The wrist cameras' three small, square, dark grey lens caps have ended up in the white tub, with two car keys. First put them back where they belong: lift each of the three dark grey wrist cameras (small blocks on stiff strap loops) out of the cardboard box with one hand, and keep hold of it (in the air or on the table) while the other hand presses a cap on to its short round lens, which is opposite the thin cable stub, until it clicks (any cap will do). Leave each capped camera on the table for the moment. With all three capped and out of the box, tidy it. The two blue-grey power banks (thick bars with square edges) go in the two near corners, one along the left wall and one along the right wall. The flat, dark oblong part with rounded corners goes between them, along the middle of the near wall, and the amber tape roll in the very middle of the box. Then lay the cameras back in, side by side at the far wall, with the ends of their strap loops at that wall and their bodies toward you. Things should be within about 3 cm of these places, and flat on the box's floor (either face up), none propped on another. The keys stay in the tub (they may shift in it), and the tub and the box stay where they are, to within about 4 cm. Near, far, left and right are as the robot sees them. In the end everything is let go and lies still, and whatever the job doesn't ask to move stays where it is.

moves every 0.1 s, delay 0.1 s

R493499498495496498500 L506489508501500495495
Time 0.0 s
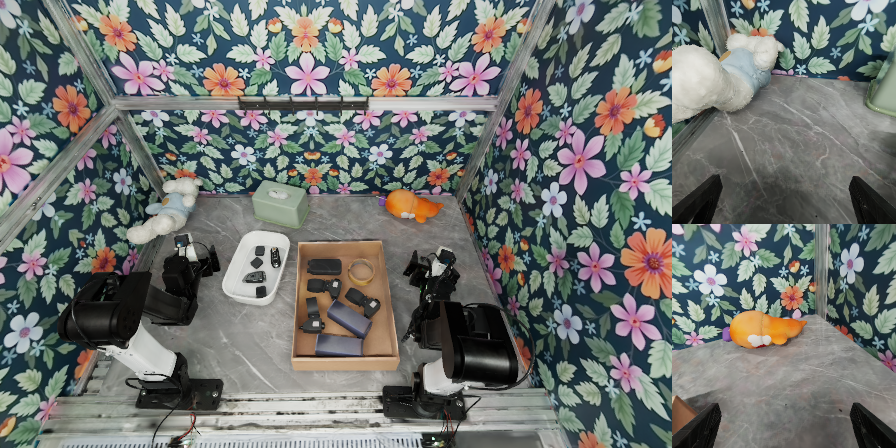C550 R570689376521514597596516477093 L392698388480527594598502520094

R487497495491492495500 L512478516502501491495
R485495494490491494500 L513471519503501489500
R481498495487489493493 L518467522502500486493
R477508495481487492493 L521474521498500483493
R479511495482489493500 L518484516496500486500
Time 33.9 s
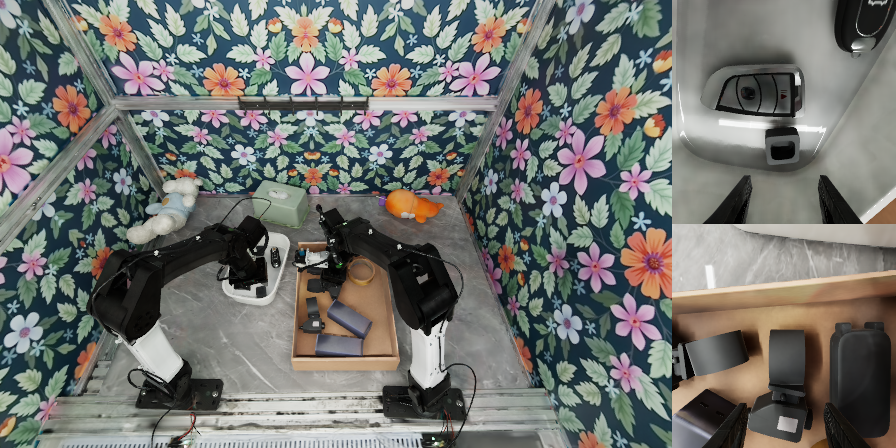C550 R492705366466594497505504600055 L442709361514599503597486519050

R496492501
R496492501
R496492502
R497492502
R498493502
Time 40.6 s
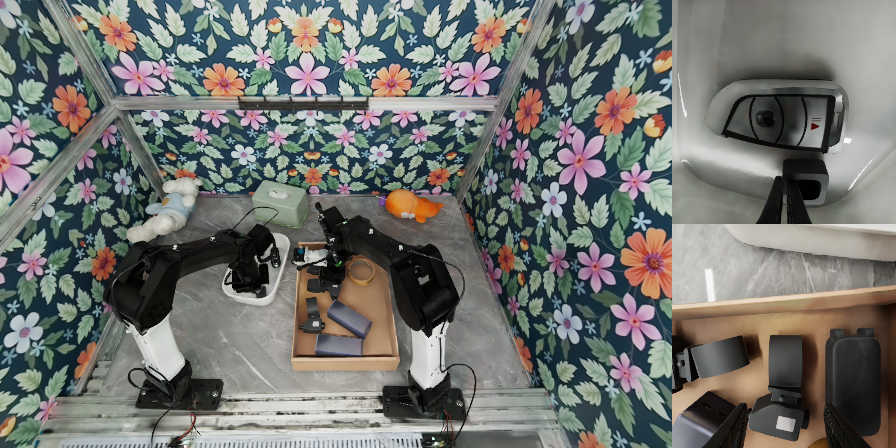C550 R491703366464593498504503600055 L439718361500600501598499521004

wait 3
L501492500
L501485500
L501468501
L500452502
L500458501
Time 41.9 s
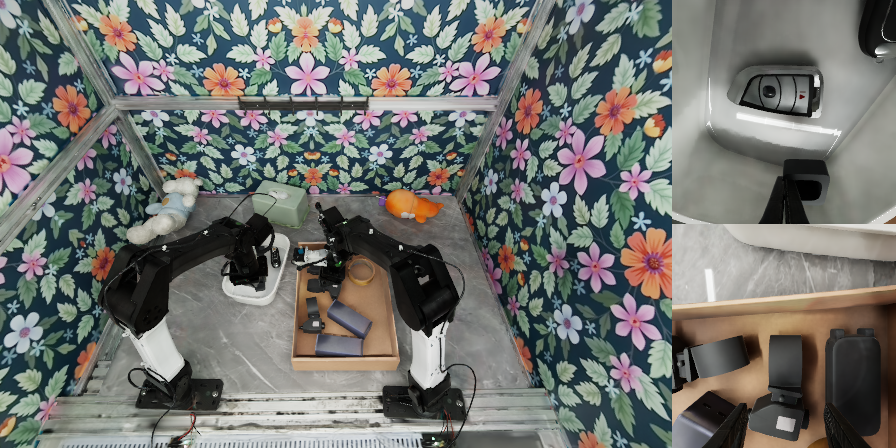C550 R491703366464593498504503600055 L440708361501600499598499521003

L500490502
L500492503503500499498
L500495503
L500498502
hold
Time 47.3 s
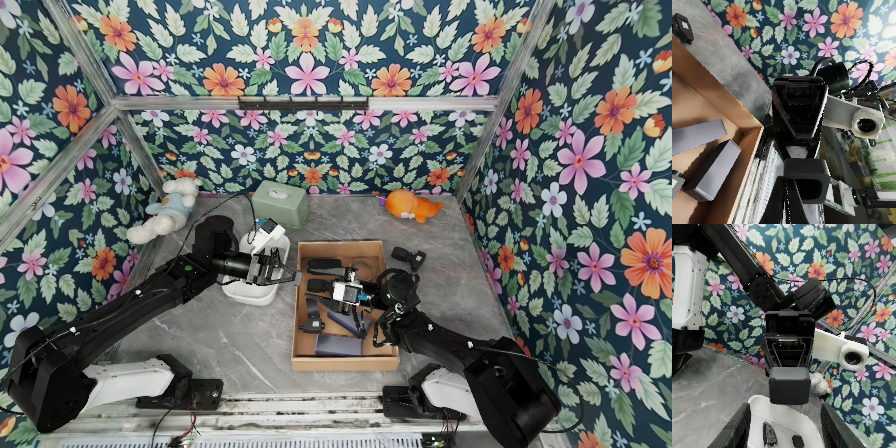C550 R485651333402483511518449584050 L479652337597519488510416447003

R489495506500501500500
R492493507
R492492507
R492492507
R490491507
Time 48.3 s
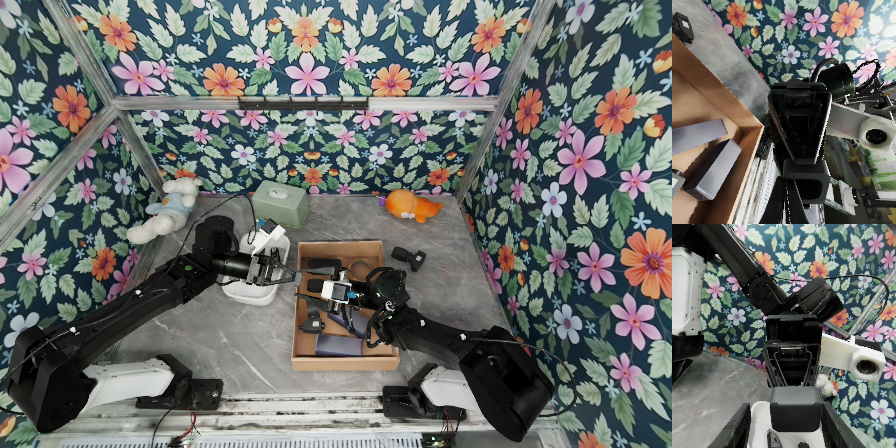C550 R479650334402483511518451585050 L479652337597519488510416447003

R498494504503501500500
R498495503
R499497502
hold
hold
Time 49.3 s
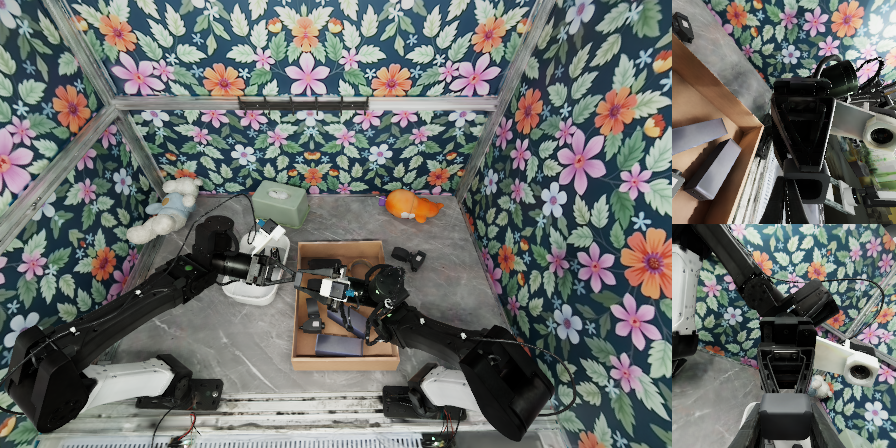C550 R479649335402483512519449584032 L479652337597519488510416447003

R500500500500500500469
R500500500500500500469
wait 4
R501502494499497499490 L500499501500499500518
R502504489498494497490 L500499501500499500518
R502505484497491495490 L495498501500499500513
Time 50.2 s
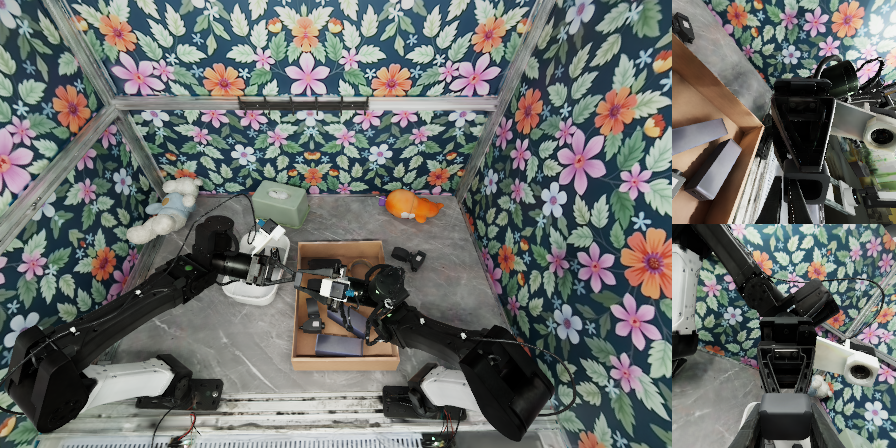C550 R479649335402483512519449584032 L479653337597519488510416447013

R503507480496488493490 L489496502
R503509476496486492490 L476493503
R503510473496485492490 L464490505
R503510475497486492490 L476499505505506505505
R504508477497487493490 L494512501508513511505
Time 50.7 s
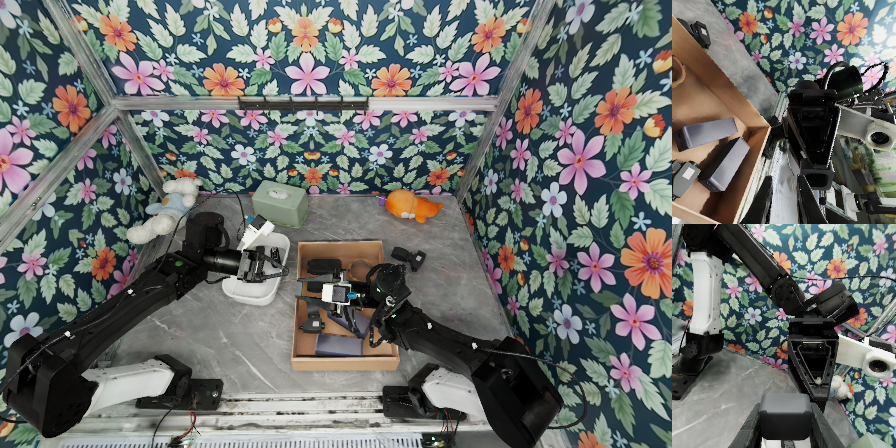C550 R479650330401489503508451587032 L473652340598521493514416448019

R504507478497487493490 L508526502510518516507
R504507479497487493490 L510538501509518519500
R504506479497488493490 L508540500511517521506
R505507479497488493490 L507537501513516521500
R505507478497488493490 L506535503514516522507
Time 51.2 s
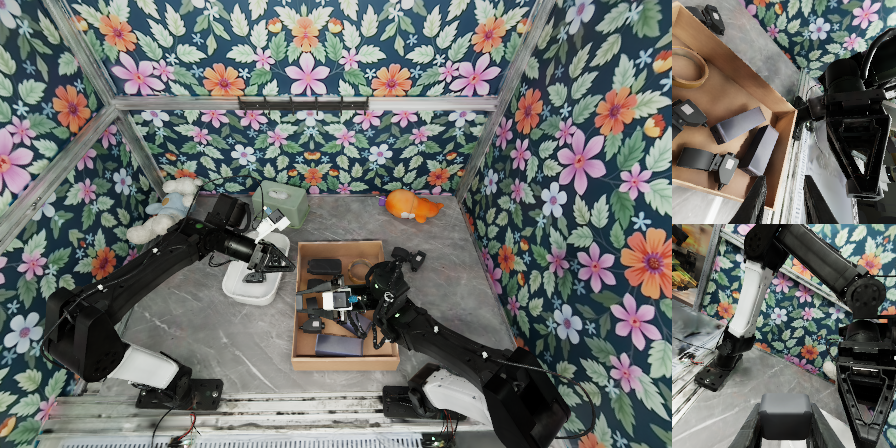C550 R480653322401498488490455589032 L476660347589542481520428433030

R505507477497487494490 L506536505513516522505
R505507477497487494490 L505536506512515522506
R505507476497487494490 L505537506511515523500
R505506475497487494490 L504536506511515523507
R505506475497486494490 L504535508512515523505
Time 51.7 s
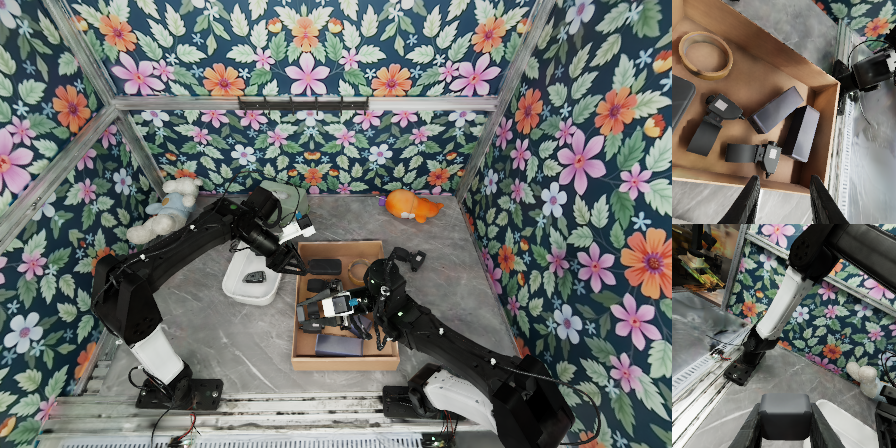C550 R481655317403505476476460589032 L481671353571567477522448417039

R506506475496486493490 L503536508512514523506
R506507475496486493490 L503536509511514524500
R506508474496486493490 L503536509511514524505
R507509474496486494490 L503535510511514524500
R507509474495487494490 L501536509510513525500
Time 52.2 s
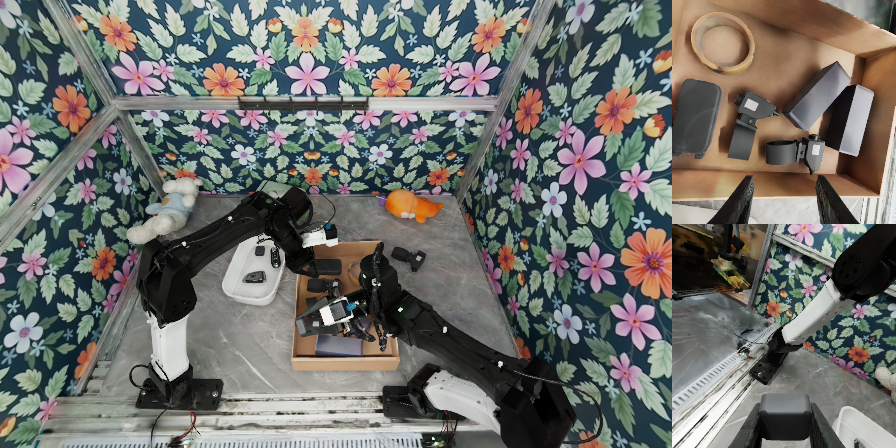C550 R482657310408512464462465585032 L487683360547586481517470406047

R507509475495487493490 L500535510510513525500
R506508475494487493490 L499535510510513525500
R507507477495487494490 L497533508509512524500
R507506480495489496490 L494526504506510520500
R507505482495491497490 L491523500504508517500
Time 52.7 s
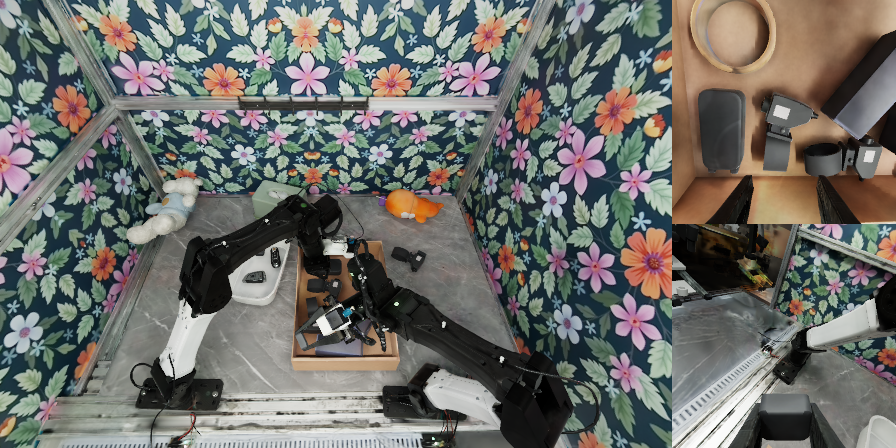C550 R482659304414518453449471581032 L492695366522597492507490401048

R507503484495492498490 L489520498503506514500
R506500486496492499490 L490519497501505513500
R505499488496493499490 L492518496500504511500
R504498488496493500490 L494519495499504510500
R505499487496494500490 L493517494499503509500
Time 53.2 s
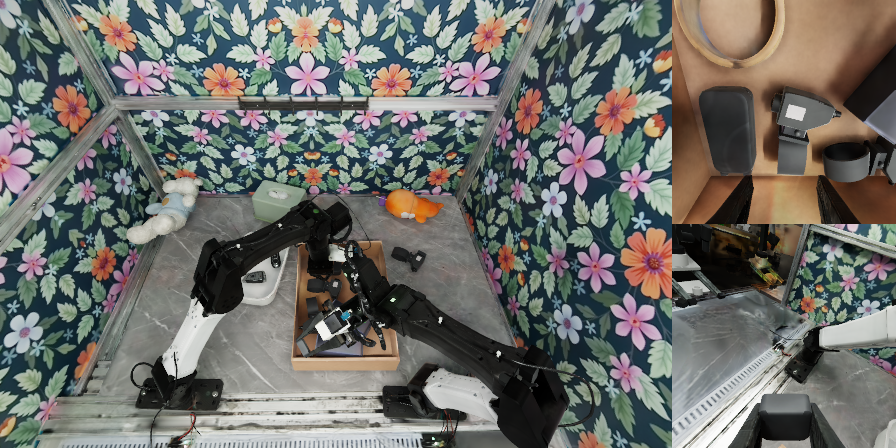C550 R483661301417521448444475579032 L492700368510600498501498400048

R504498488496494500490 L494516495499503508500
R504497489496494500490 L495516495499503508500
R504496490496495501490 L496515495499503507500
R504497491496495501490 L496512494498502506500
R504497491496496501490 L496508494497502505500
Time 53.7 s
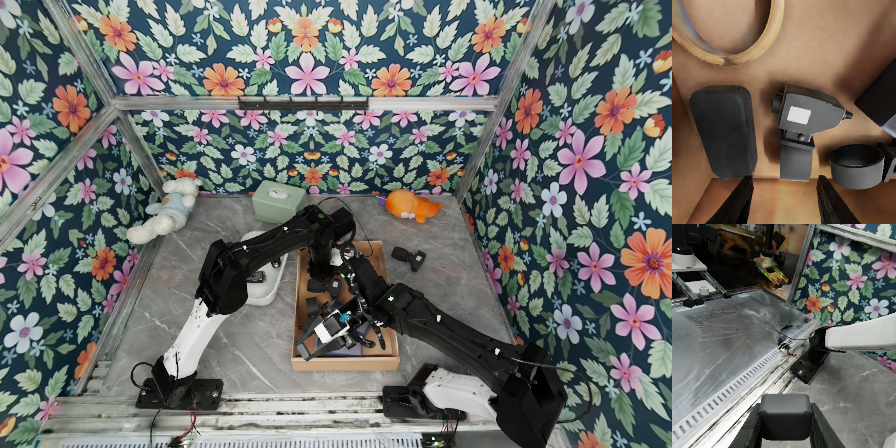C550 R483662300419522446442476578032 L492703369504600501498501400048

R504497492496496502490 L496507494497501504500
R504496492497496502490 L495507494497501504500
R503497493497496502490 L494508492496501504500
R503498495498497501490 L494508492496501504500
R502499497 L495507493496501503500
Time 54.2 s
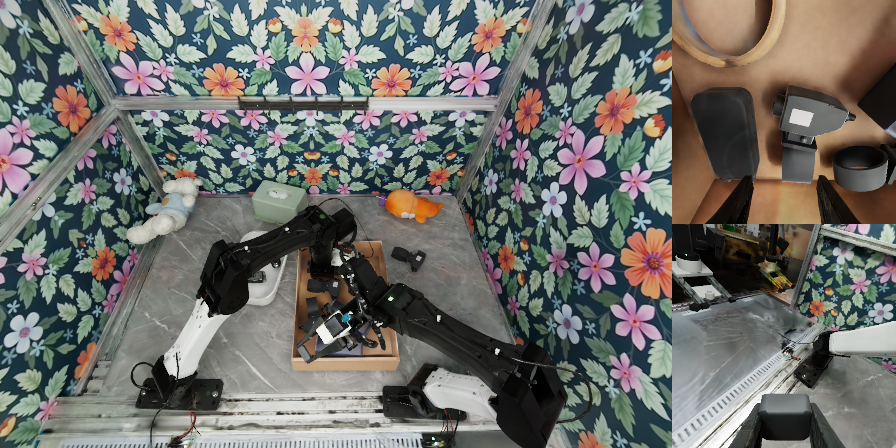C550 R484661298420520443440477576032 L492704369503600501497501400048

L497504495497500502500
L498501497
L499500498
hold
hold
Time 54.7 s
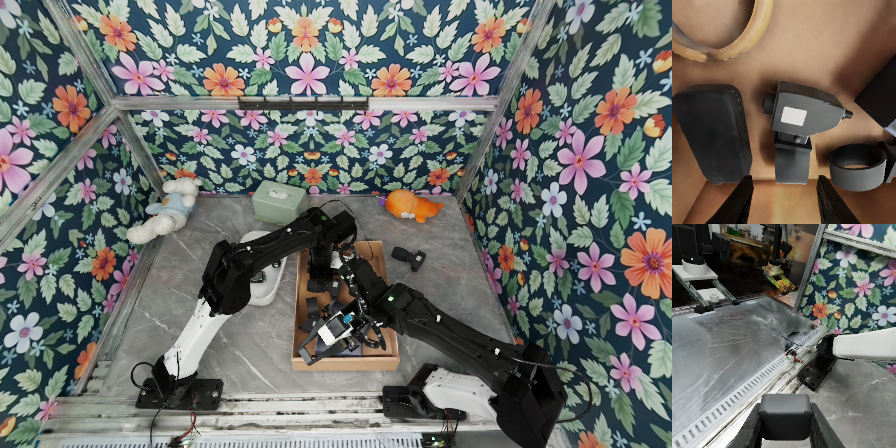C550 R485661297421519442439478576032 L491705368500600499497499400048

hold
hold
hold
hold
hold
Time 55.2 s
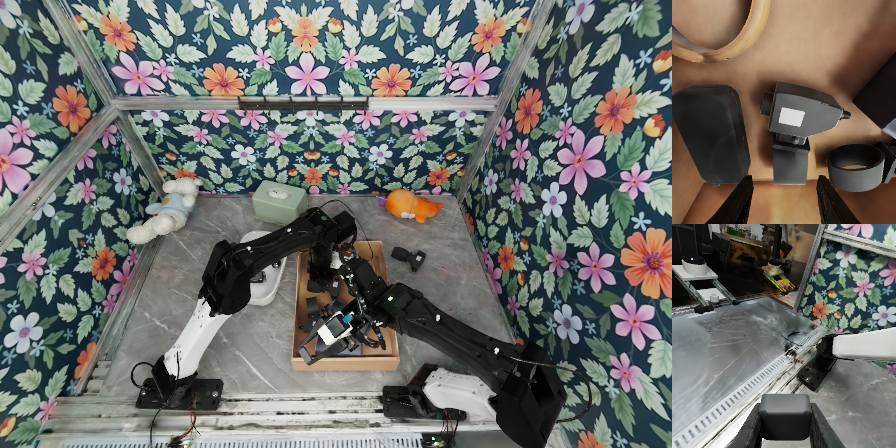C550 R484661298421519442439478576032 L491706367500600498497498400048

hold
L500498501
L500502499500500500509
L500507498500500500509
L500512498500501500506
L503514500
L505513503
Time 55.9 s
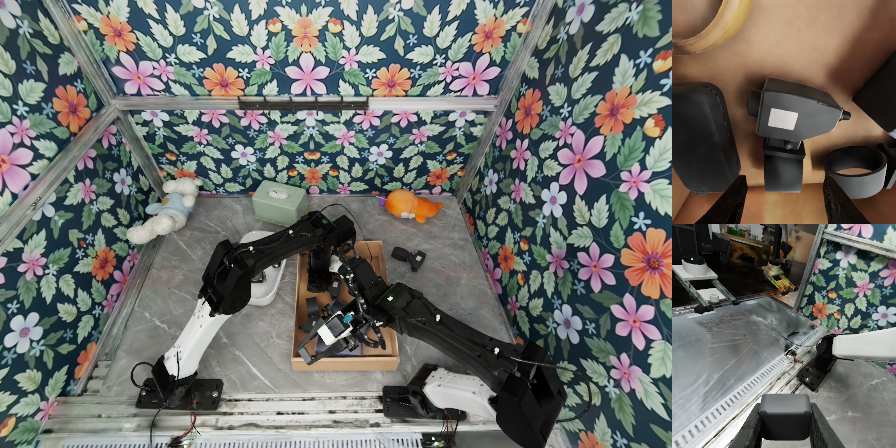C550 R484661298421519442439477576032 L489709366498600496497496400057

L506513503502500497500
L506512503502500497500
L506509503502500497500
L507507504502500497500
L506507504502500498500
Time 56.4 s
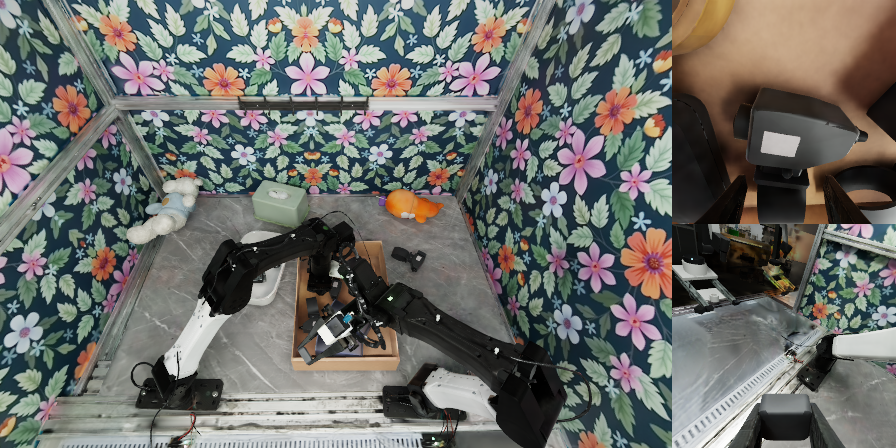C550 R484661298421519442439477576032 L489715366498600496497496400057

L505508503
L503510502
L503509501
L503506502
L503504502
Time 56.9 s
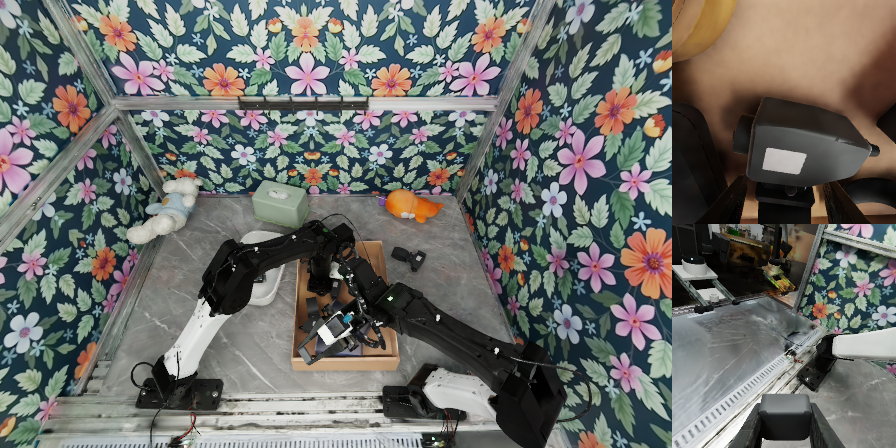C550 R484661298421519442439477576032 L490717366500600497497497400057

L503504501
L502504501
L502504501
L502504500
L501504500
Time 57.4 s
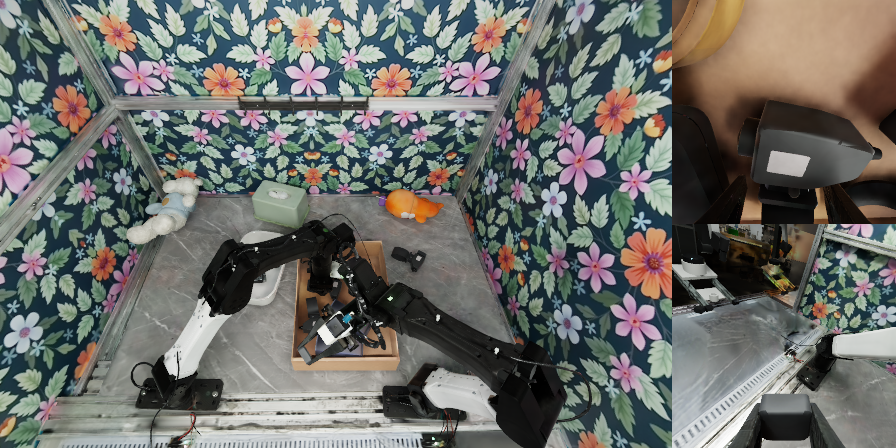C550 R484661298421519442439477576032 L490717366500600498497498400057

L501504500
L500502500
hold
hold
L499500500500500500460
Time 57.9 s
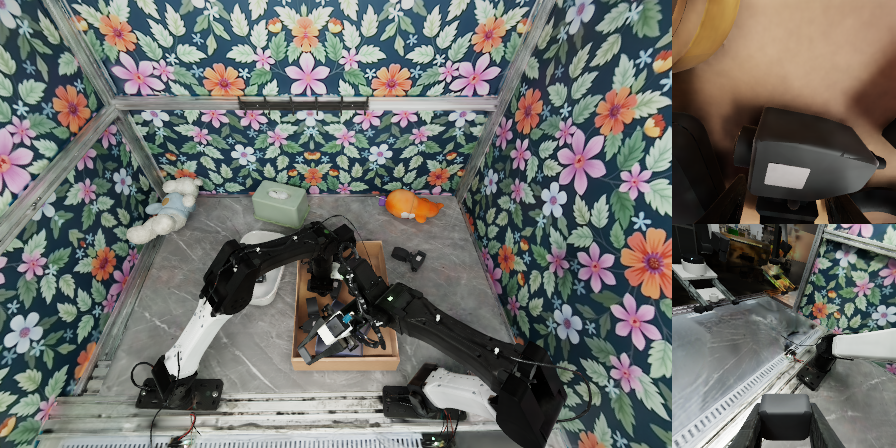C550 R484661298421519442439477576032 L491718366500600497496497400057

L499499500500500500460
L499499500500500500461
L500499501500500500466
L500499501500500500466
L499499501500500500466
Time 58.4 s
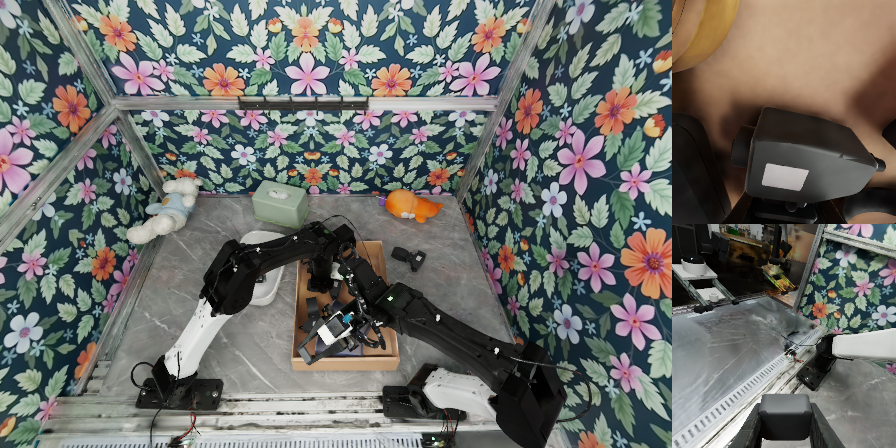C550 R484661298421519442439477576032 L491718366500600497496497400035

L500492500
L499484501
L500467501
L501451502
L500458501
L496474498
L493490495
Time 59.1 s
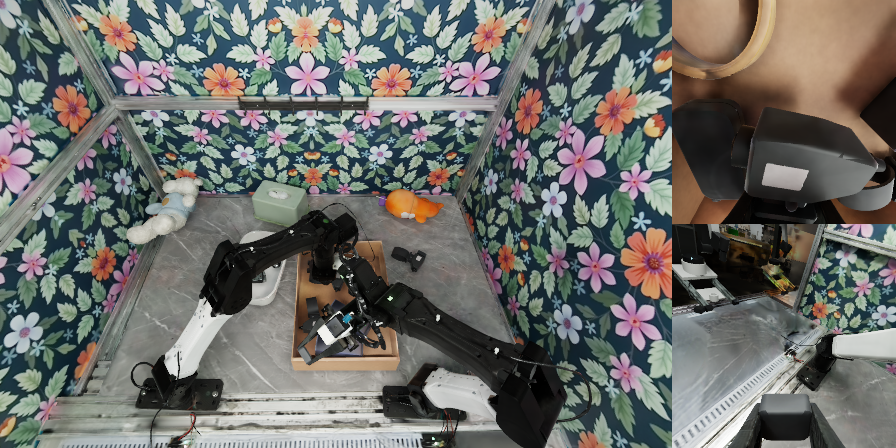C550 R484661298421519442439477576032 L493708368502600499496499400035

L495492496
L497492499
L499492500
L500493501
L501493501
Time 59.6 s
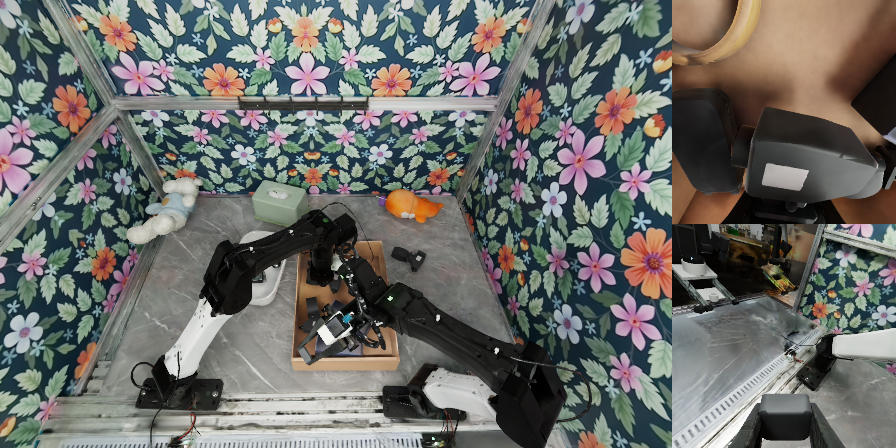C550 R484661298421519442439477576032 L491708366499600497496497400035

L501493502
L502493502
L501494502
L501494501
L501496500
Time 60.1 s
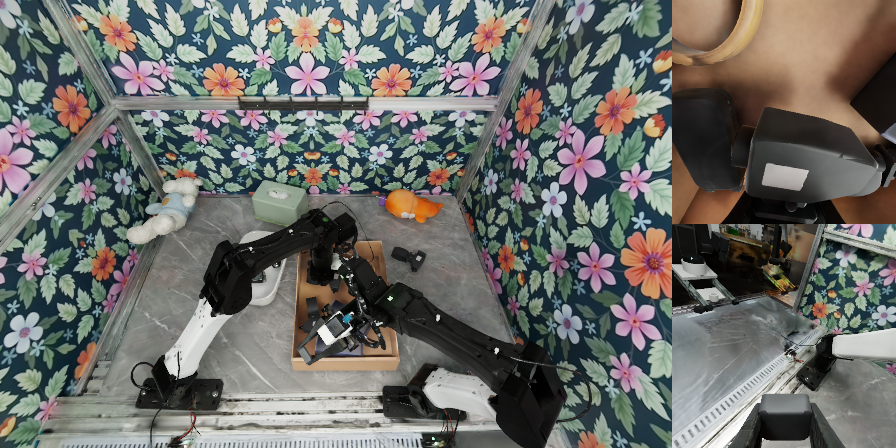C550 R484661298421519442439477576032 L491707367500600497496497400035

L501497500
L500498500
hold
hold
hold
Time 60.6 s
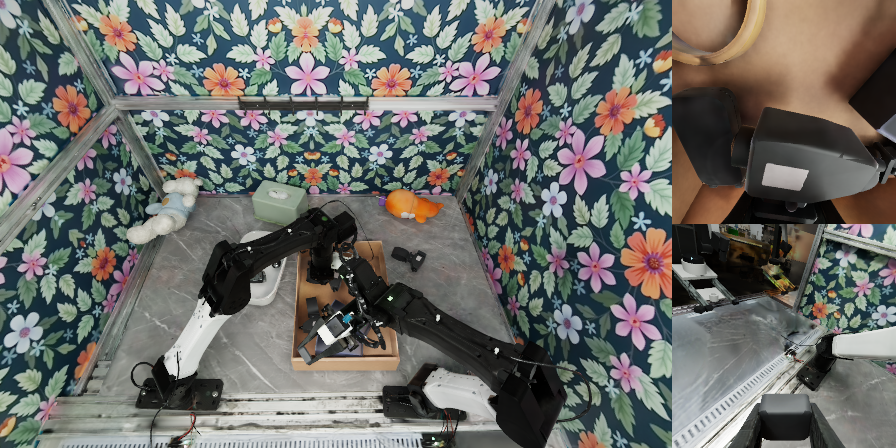C550 R484661298421519442439477576032 L491706367501600498496498400035

L499502499
L499502499
L499502499
L499502499
L499502499
L499502499
R502501498500501500490 L499487498498502498490
R505501497499502501490 L499471497496504496490
R507502496499503501490 L501457496495506493490
R507504496 L502462498496504493490
R507505496497502499490 L495472485492506492490
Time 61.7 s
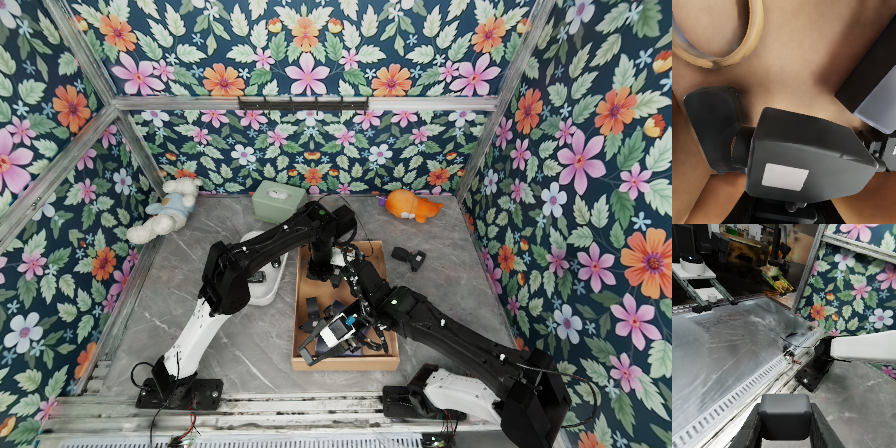C550 R485660297420518443440475576032 L492697366505600497493497400035

R508506497497503499490 L489480470488509491490
R509507496497503499490 L491482468488509490490
R510506495497503500490 L495482466490510486490
R509505495497503500490 L498486464490510483490
R508506495496503500490 L498493466490510485490
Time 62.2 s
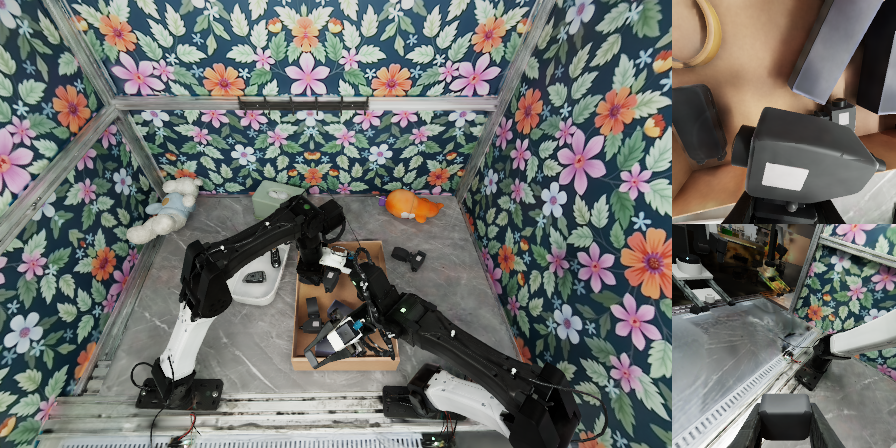C550 R488660296418517445443474578032 L487690355513598484484487402035

R508505495496503500490 L502493466490510483490
R509506495496503500490 L504492466490510481490
R508505496497503500490 L503494467490510483490
R509506496497503500490 L503491465490510482490
R509506495496503500490 L504490463489511481490
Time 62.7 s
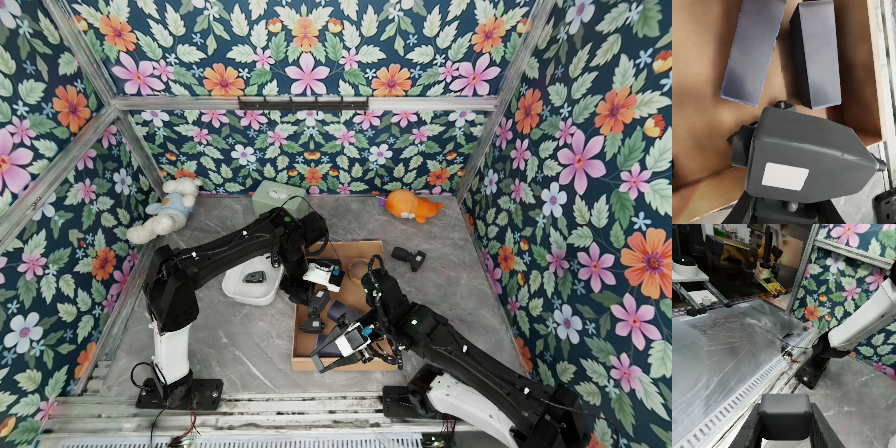C550 R491660294416515448446473580032 L483687340524592470471478407035

R508507496496502499490 L503492464489510483490
R508506495496502499490 L503490461489511482490
R509505495496502500490 L503489459489511481490
R509508495495502499490 L503490461489511483490
R509508494495502500490 L503489459488511482490
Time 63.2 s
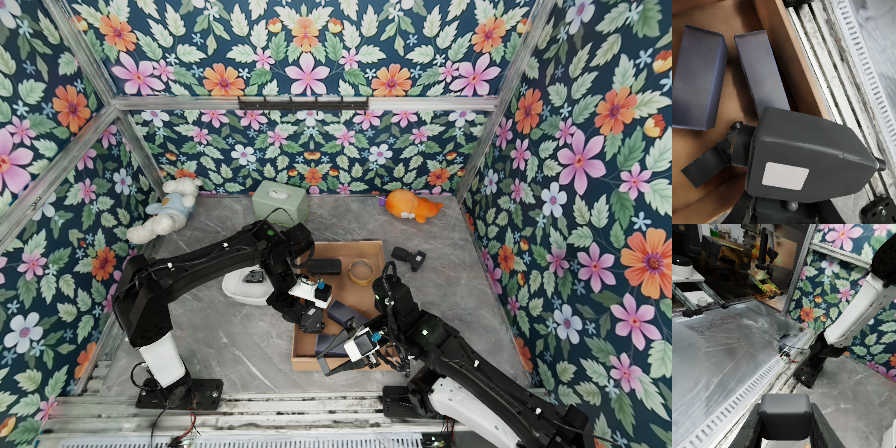C550 R494660293413513452450472582032 L480685326535583457458473414035

R509506494496502500490 L503489458488511481490
R509507494496502500490 L501490460488510483490
R509505494496502500490 L501487459488511482490
R509507494495501500490 L501486458487511481490
R508507494495501500490 L500488461487510483490
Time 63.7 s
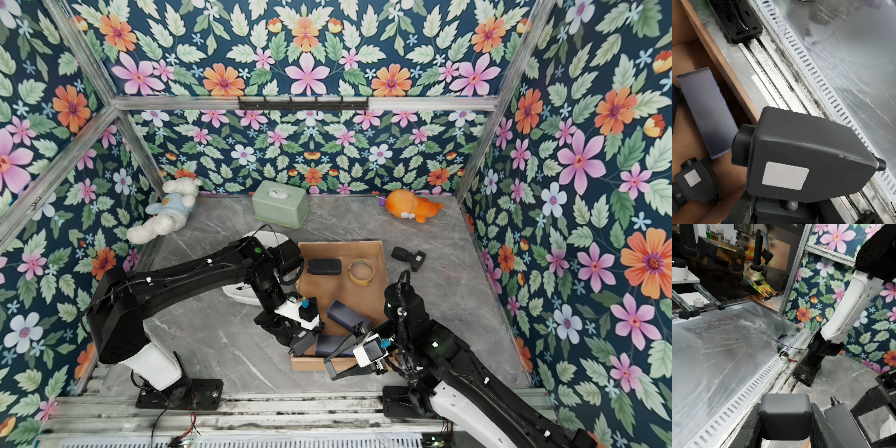C550 R497660291411511455454471584032 L477683311542571444443472422035

R507508494495501500490 L500487459487510483490
R506507492496502500490 L499486457486511482490
R504506493496502500490 L499487460487510483490
R500506494497502500490 L499486460486510482490
R495507497496502499490 L499485459485510482490
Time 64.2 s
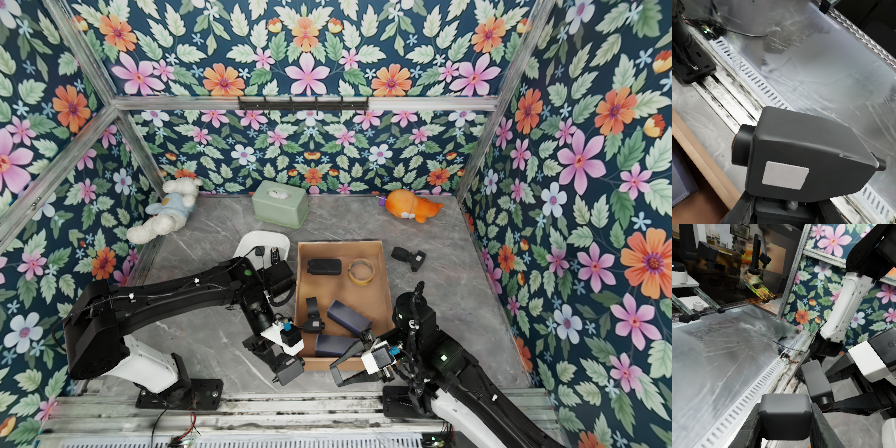C550 R500661289410508457457472586032 L474681295544556430430473434035

R493507497497501498490 L499486462486509483490
R491506498498502499490 L505483463485510482490
R489505498498503499490 L510482466484510481490
R491506500498503499490 L512484476486508484490
R492506502498503499490 L518486490488505488490
